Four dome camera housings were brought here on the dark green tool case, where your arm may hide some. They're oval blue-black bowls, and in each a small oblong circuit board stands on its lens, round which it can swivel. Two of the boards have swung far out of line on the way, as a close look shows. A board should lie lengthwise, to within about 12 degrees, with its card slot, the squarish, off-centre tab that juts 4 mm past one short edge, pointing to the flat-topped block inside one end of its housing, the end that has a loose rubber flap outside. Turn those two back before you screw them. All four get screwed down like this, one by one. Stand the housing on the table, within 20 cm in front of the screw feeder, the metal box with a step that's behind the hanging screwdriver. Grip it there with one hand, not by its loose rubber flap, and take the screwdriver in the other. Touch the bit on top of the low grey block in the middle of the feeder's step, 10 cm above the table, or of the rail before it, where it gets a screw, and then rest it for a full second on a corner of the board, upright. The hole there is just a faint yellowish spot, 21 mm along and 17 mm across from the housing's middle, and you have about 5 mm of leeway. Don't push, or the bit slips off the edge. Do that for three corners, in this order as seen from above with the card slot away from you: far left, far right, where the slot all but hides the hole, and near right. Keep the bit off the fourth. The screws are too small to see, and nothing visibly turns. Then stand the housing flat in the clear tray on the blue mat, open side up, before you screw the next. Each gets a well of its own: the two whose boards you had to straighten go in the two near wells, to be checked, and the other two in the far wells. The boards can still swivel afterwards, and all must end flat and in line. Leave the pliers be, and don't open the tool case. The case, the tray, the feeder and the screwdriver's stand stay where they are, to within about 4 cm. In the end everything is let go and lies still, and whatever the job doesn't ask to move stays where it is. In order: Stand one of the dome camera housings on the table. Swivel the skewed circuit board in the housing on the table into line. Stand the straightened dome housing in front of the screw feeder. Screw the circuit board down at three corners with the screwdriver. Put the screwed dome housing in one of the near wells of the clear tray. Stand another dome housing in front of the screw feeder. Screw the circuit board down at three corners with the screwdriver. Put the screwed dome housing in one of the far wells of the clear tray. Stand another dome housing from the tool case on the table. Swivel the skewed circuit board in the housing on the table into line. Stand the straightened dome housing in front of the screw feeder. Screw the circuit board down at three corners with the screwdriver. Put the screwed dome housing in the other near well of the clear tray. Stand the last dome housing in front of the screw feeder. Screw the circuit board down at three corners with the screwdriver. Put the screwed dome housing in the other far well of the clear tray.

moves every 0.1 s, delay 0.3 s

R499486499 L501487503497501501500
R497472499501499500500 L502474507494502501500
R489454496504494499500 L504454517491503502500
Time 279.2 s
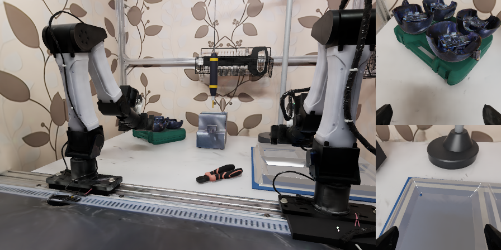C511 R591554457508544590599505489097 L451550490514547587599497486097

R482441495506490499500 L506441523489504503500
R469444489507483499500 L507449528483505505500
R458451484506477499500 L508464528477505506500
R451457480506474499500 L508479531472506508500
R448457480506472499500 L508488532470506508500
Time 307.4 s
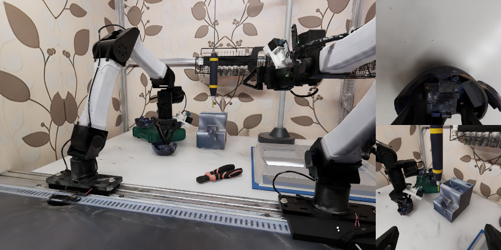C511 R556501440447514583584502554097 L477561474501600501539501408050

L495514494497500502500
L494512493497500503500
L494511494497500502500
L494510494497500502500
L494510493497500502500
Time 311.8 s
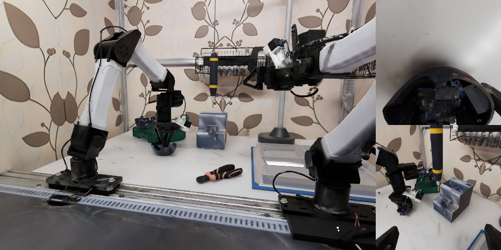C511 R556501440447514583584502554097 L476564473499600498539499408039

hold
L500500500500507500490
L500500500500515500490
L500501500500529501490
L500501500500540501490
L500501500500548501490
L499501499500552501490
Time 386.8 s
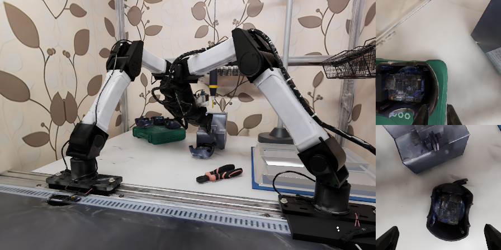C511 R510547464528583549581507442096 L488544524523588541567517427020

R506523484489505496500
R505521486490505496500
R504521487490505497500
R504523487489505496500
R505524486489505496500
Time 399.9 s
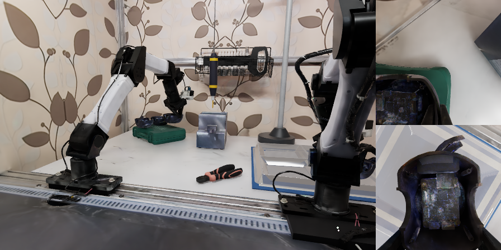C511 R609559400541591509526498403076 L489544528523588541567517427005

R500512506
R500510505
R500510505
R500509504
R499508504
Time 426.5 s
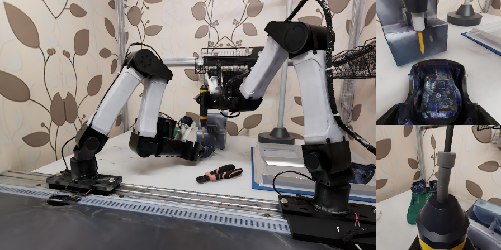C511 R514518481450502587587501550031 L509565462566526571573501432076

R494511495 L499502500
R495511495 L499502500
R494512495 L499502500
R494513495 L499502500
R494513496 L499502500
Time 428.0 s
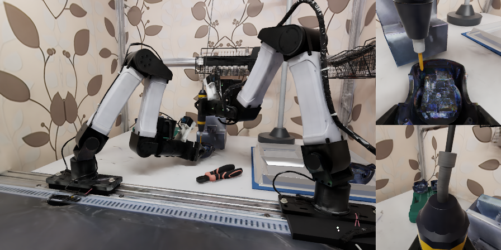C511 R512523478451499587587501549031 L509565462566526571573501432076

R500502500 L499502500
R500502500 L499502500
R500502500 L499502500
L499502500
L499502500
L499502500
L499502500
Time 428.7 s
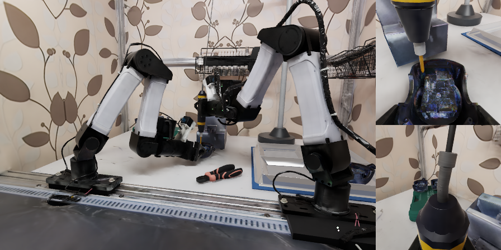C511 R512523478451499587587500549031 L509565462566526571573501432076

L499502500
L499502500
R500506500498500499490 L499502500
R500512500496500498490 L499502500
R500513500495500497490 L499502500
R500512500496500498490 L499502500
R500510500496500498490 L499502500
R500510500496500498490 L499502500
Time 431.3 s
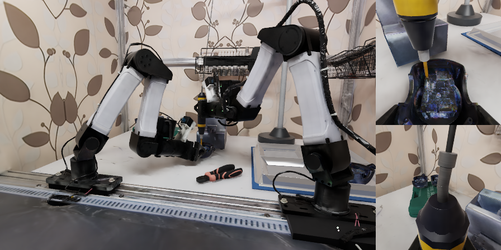C511 R511525478451504587587500549031 L509565462566526571573501432076

R527448543503499502490 L499502500
R525469540 L499502500
R516489530 L499502500
R510509523498497500490 L499502500
R507517516498497500490 L499502500
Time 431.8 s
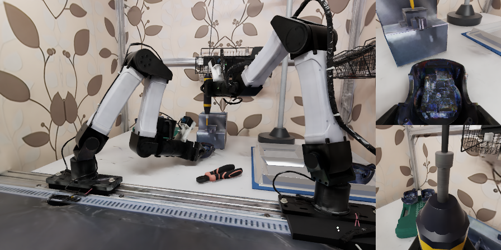C511 R519505493452502588588500548031 L509565462566526571573501432076

R505518511498497500490 L499502500
R505518508499498500490 L499502500
R505524505496499499490 L499502500
R505530504494500498490 L499502500
R506532503493500498490 L499502500
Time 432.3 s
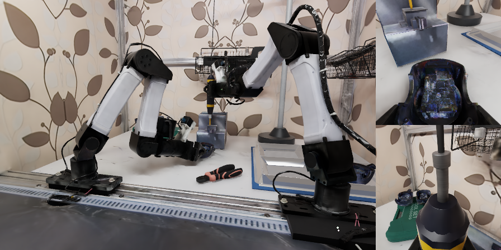C511 R522508500450502587587501550031 L509565462566526571573501432076

R506533503492500498490 L499502500
R506527503492500498490 L499502500
R506521504492500498490 L499502500
R505508502494500498490 L499502500
R505495501495500499490 L499502500
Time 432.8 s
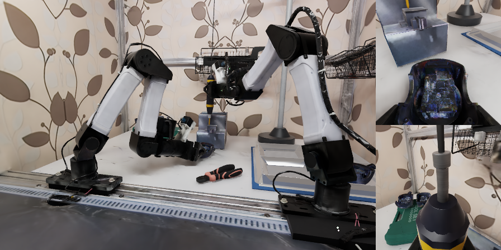C511 R522508501450499586586500550031 L509565462566526571573501432076

R502490488496500499490 L499502500
R499485474497500499490 L499502500
R498491463 L499502500
R494496457 L499502500
R493499458503501501490 L499502500
R496501462505502502490 L499502500
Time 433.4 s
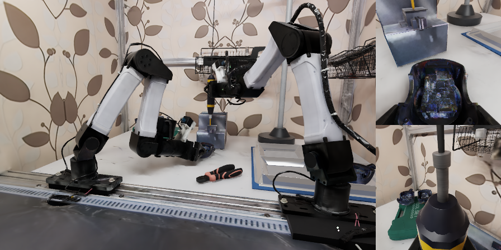C511 R522508497450503586586501550031 L509565462566526571573501432076

R498499467508503504490 L499502500
R499496472509503504490 L499502500
R501488480510503505490 L499502500
R502485485510502505490 L499502500
R503482489510502505490 L499502500
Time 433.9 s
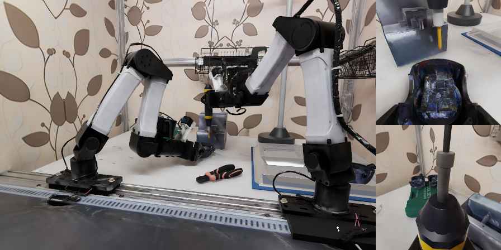C511 R518519480449509585586501551031 L509565462566526571573501432076

R502484491509502505490 L499502500
R501485492508501504490 L499502500
R500486493507501504490 L499502500
R501488495506501503490 L499502500
R501490496506501503490 L499502500
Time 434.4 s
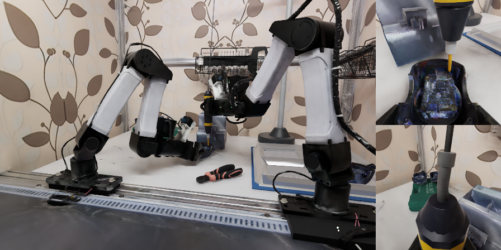C511 R517524474450506586586501550031 L509565462566526571573501432076

R501492498505501503490 L499502500
R500495498505501503490 L499502500
R500497499504500502490 L499502500
R500496499504500502490 L499502500
R501493500503500502490 L499502500
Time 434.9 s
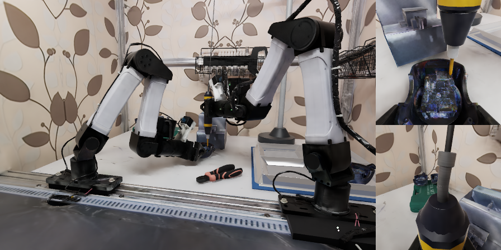C511 R517524472450503587587501550031 L509565462566526571573501432076

R501491500504501502490 L499502500
R501492500503501502490 L499502500
R501492500503501502490 L499502500
R501492500503500502490 L499502500
R501492500503500502490 L499502500
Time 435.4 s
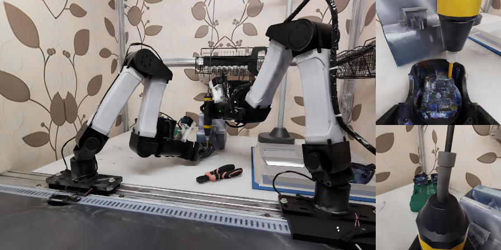C511 R517525472450503587587501550031 L509565462566526571573501432076

R500494500 L499502500
R501496500 L499502500
R501498501 L499502500
R500500501 L499502500
L499502500
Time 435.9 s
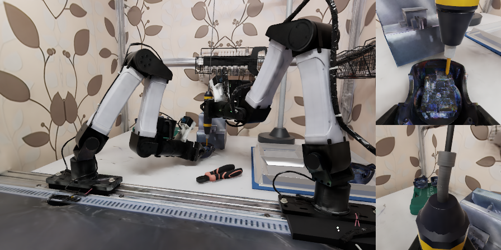C511 R517524472450500587587500550031 L509565462566526571573501432076

L499502500
L499502500
R500508500497500498490 L499502500
R501514500494500497490 L499502500
R501515500493500497490 L499502500
R501516500493500496490 L499502500
R501514500494500497490 L499502500
R501511500495500497490 L499502500
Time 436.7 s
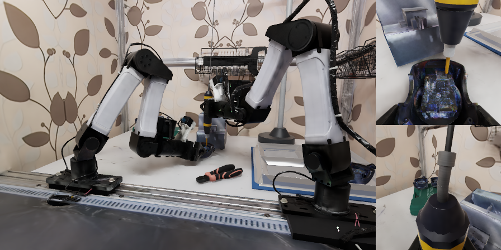C511 R517524472450500587587500550031 L509565462566526571573501432076

R501512500495500497490 L499502500
R501513500494500497490 L499502500
R501514500494500497490 L499502500
R501515500494500497490 L499502500
R501514500494500497490 L499502500
R501513500495500497490 L499502500
R501514500494500497490 L499502500
R501515500493500497490 L499502500
R501514500494500497490 L499502500
R501513500495500497490 L499502500
R501511500495500497490 L499502500
R501510500495500498490 L499502500
R501489503499500500490 L499502500
R502469506503500502490 L499502500
R505453520502500501490 L499502500
R508437532 L499502500
R512433546502500501490 L499502500
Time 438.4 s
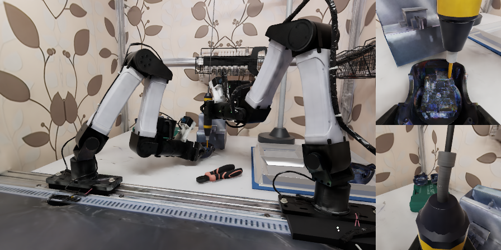C511 R517525472450503587587501550031 L509565462566526571573501432076

R514439552 L499502500
R513463549 L499502500
R509489546496497498490 L499502500
R506510536494497497490 L499502500
R503524525493497497490 L499502500
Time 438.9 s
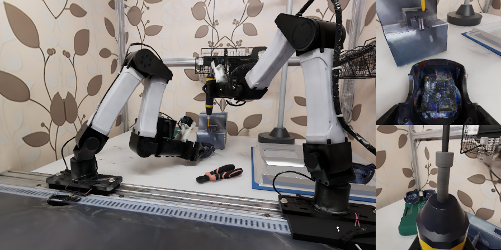C511 R521504488452498588588500548031 L509565462566526571573501432076

R502528517494497498490 L499502500
R501528510495497499490 L499502500
R502526506496498499490 L499502500
R502527504495499499490 L499502500
R502532503493499498490 L499502500
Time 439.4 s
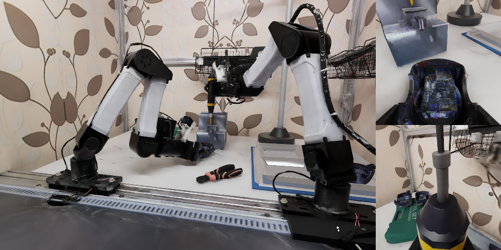C511 R523508500451502587587500549031 L509565462566526571573501432076

R503532502492499497490 L499502500
R503532501491499497490 L499502500
R503523501491500497490 L499502500
R503513501492500498490 L499502500
R501500496493500498490 L499502500
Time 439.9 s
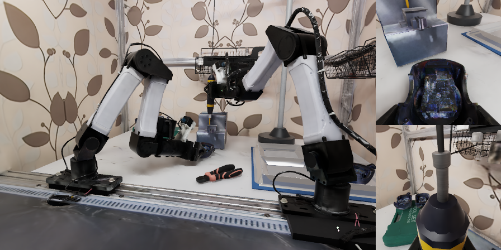C511 R522508501450498587587500550031 L509565462566526571573501432076

R499488491495500498490 L499502500
R495488478495500498490 L499502500
R491489466497500499490 L499502500
R488489460 L499502500
R486493458 L499502500
R488497460 L499502500
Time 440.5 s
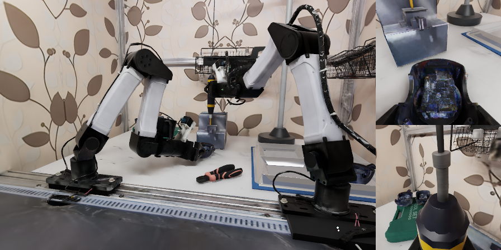C511 R522508499451502587587501549031 L509565462566526571573501432076

R490501460504502502490 L499502500
R493496469505502502490 L499502500
R493495470505502503490 L499502500
R493495469506502503490 L499502500
R492496466506501504490 L499502500
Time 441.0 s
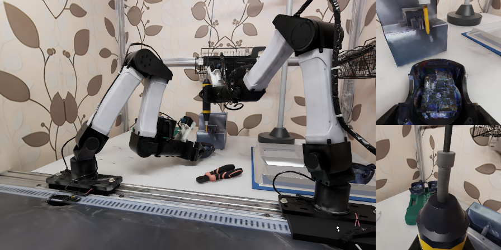C511 R516514482449506586586501551031 L509565462566526571573501432076

R493494471506501504490 L499502500
R496494478506501504490 L499502500
R498493483506502503490 L499502500
R498493486505501503490 L499502500
R498494488505501503490 L499502500
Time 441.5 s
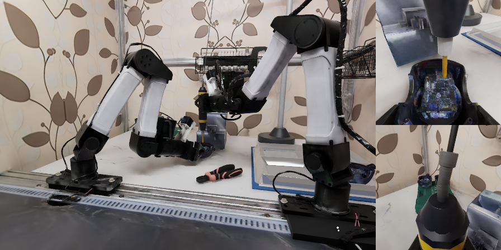C511 R512521471449506586586500551031 L509565462566526571573501432076

R498495490504500503490 L499502500
R498496492503500502490 L499502500
R498499494 L499502500
R497502495 L499502500
R498505495 L499502500
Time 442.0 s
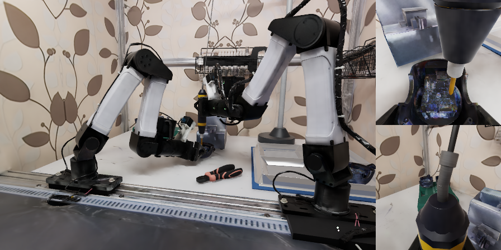C511 R511522466450502587587500550031 L509565462566526571573501432076

R497507495 L499502500
R497505496 L499502500
R497502497 L499502500
R498500498 L499502500
R498500498 L499502500
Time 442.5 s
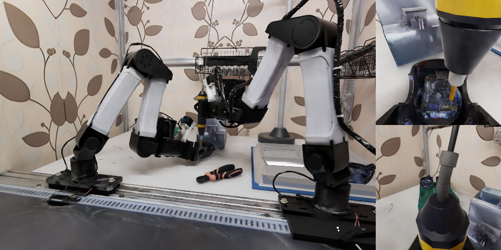C511 R511524465451500587587500549031 L509565462566526571573501432076

R498500498 L499502500
R498501498 L499502500
R499501498 L499502500
L499502500
L499502500
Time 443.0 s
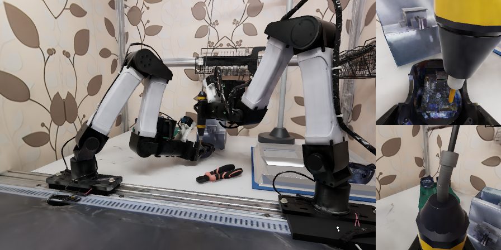C511 R511524465451500587587501549031 L509565462566526571573501432076

L499502500
L499502500
R500505500498500499490 L499502500
R499511500496500497490 L499502500
R500512500496500497490 L499502500
R500513500495500497490 L499502500
R500513500495500497490 L499502500
R500513500495500497490 L499502500
R500512500496500497490 L499502500
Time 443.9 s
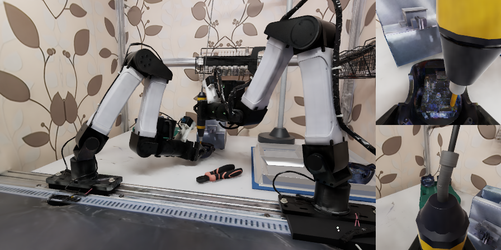C511 R510525464450501587587500550031 L509565462566526571573501432076

R500512500496500497490 L499502500
R500512500495500497490 L499502500
R500513500495500496490 L499502500
R500512500495500497490 L499502500
R500511500496500497490 L499502500
R500512500495500497490
R500513500495500496490
R500512500495500497490
R500511500496500497490
R500510500496500497490
R500509500497500498490
R501493502499500499490
R501478503502500501490
R501471503503500502490
R504458509503500502490
R508447515503500502490
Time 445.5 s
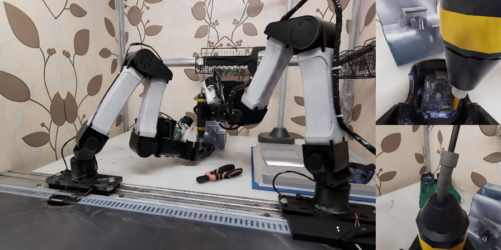C511 R510526464450503587587500550031 L509565462566526571573501432076

R510444518503500502490
R514445521503500502490 L500499500500500499490
R515450523 L500498500
R515453524 L500496500
R512462516 L500497501
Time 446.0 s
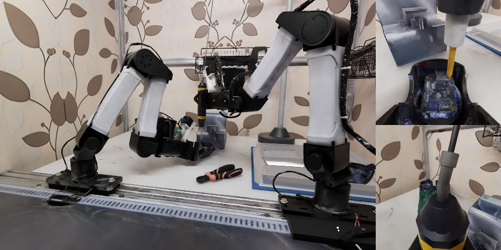C511 R511514468451501587587500549031 L509565462566526571573501432076

R513462517500498500490 L501493501501500497490
R515461520 L502488502502500495490
R518455526500498500490 L502485502503500494490
R516462519 L502485502503500495490
R513468518 L502482502503500494522
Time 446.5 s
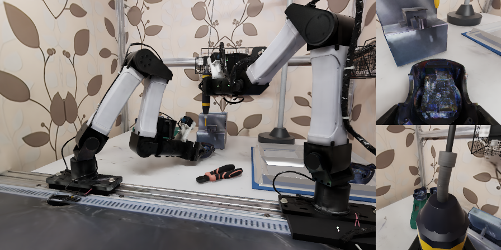C511 R516504477451502587587500549031 L509565462566526571573501432076

R512474519 L502479502503500494522
R509478516 L499468498502500496516
R509481511499499500490 L500446497503500494500
R506487504 L498428494501500494500
R504490502 L496426491498500497500
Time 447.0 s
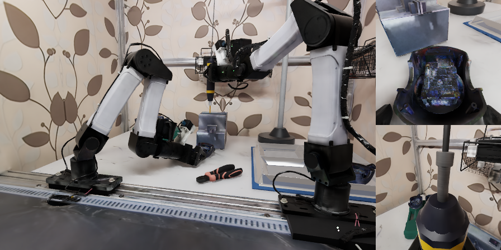C511 R521492485450502587587500550031 L507570460564534569573503432096

R504489502 L494445490496499500500
R505488503501500501540 L490465487492499505500
R505487503502500501540 L490477489490498507500
R505486503502500501526 L492472491492498505500
R505487502 L496465494495498501500
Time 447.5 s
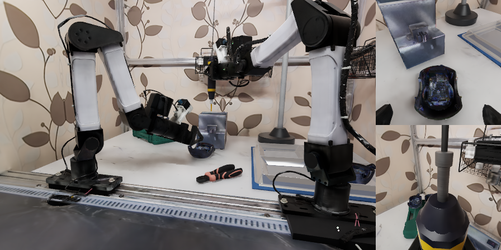C511 R521491486450504586586501550037 L503551456563539567572502430097

R503491501 L500466498498498497500
R501496500 L502467500500498495500
R500498499 L505464502501498493500
R500497499 L508457503503498490500
R500498499 L512452505504498488500
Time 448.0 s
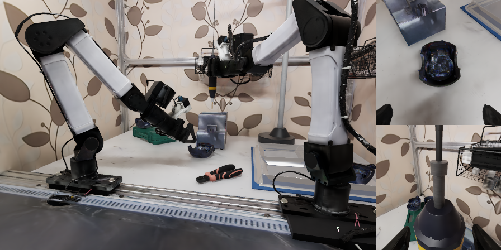C511 R522489487450503586586501550070 L497551450554560559571504430097

R501497500 L512451505505498488500
R500497500 L512453505505498488500
R501497500 L513454507505498487500
L515456509506498486500
L517457511508498485500
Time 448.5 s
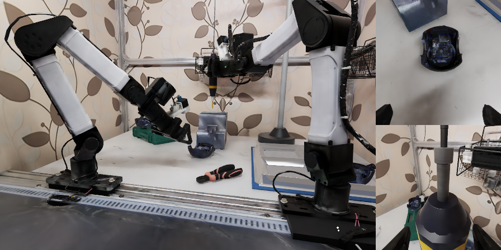C511 R522489487450503586586501550070 L493551447549568555571505430097

L519456512508498484500
L520455512509498483500
L521454513509498482500
L519458512509498483500
L515468510508499487500
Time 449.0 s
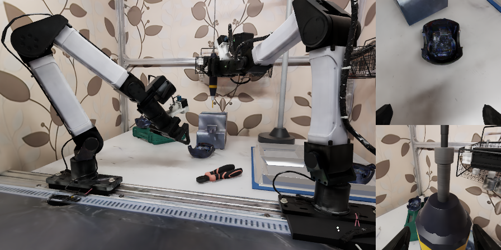C511 R522488487450503586586501550070 L492551446546571553571506430097

L512479508506499490500
L509486506504500493500
L506490504503500495500
L504494502502500497500
L502497501
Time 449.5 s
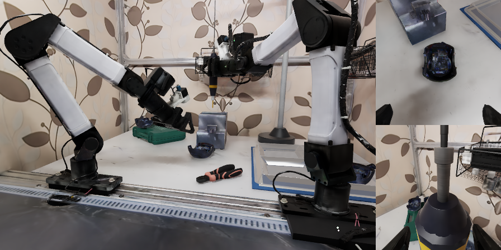C511 R523488487450503586586501550070 L496542448553562558573502431097

hold
hold
hold
L499502499
L499502499
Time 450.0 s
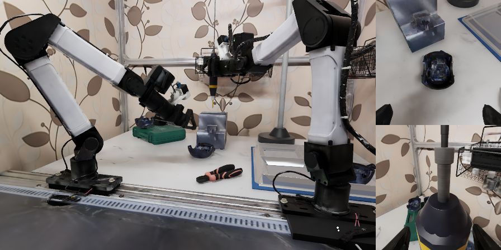C511 R523488487450503586586501550070 L497539449555558559573500432097

L499502500
L499502500
L499502500
L499502500
L499502500
hold
L499502500
hold
R507500487 L491500511499495501500
R514500474 L483499523498490502500
R517504466499502499500 L476497533497486502500
R515507467498504499500 L474496537497485502500
R511513473496505498500 L474498536496485503500
R506527483491509496500 L475500534496485503500
R499536490488511495500 L475500534495485502500
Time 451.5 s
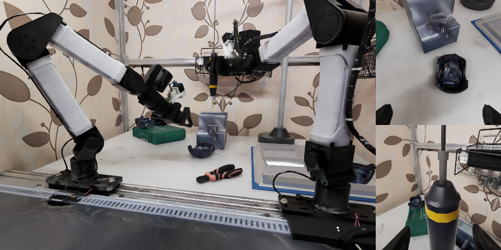C511 R527486480450502587587500550070 L492538456549559565580501439097

R494541493486513494500 L474500535495485502500
R498537497488511495500 L481501524496489501500
R501537497487513495500 L482501523496489501500
R501538498487515495500 L480501525496488501500
R496541496485516495500 L475500534495485501500
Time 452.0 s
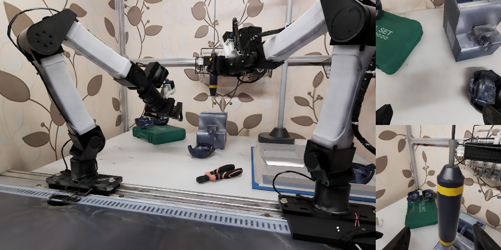C511 R527490473457508590590500543070 L482536471533561572591501458097

R495543496484517495500 L473499538495483501500
R497546498483518495500 L474501538495482501500
R498543499484518495500 L477503533495483502500
R498542498484519495500 L477505533495482502500
R497541497483520496500 L476505534495481501500
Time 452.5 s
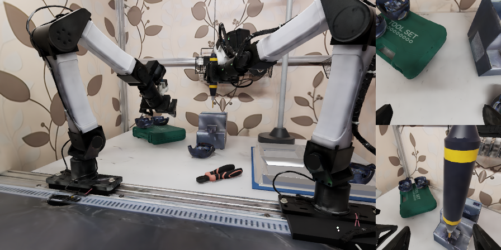C511 R524499470470521593595501530070 L474535484520564574596500474097

R498538497485518496500 L477505531495482501500
R499540496484519497500 L476506532495481501500
R500543494484519496500 L476506533495480501500
R499540494485518497500 L477507530495482501500
R498542491485518497500 L475508531494481501500
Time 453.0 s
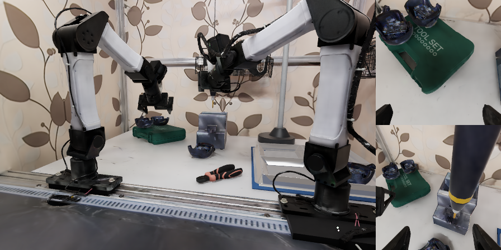C511 R521509469488537592599502513070 L467534499504567574600500495097

R499543490484519497500 L474508531494480501500
R500539491485517497500 L476508528494482501500
R499542489484518497527 L475512528494481501500
R500545487483520497527 L474514528493480501500
R501540488486517496514 L478514523493482501500
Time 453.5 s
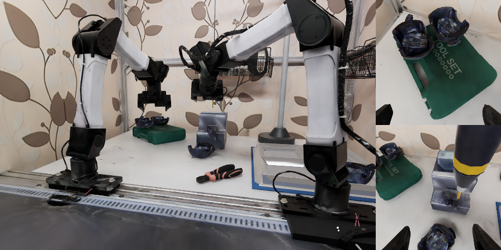C511 R517519468503552585600504494070 L461533514489569572599499516097

R500544485484518497500 L477519521493482501500
R502547483482520497500 L477522520492482501500
R498549484481522499500 L476525525492480501500
R497554480480522499500 L476528526492480501500
R498557475478522500500 L477529518492481501500
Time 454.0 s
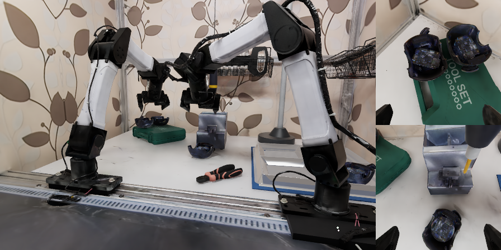C511 R514529467515566574597505475096 L455534527476571567593498536097

R499555474478521501500 L479527511492484502500
R502543477482516499500 L482521502492488502500
R503538477484514499500 L486517496493492503500
R503534479486513498500 L488514492494495503500
R502533482487512498500 L490513492495496503500
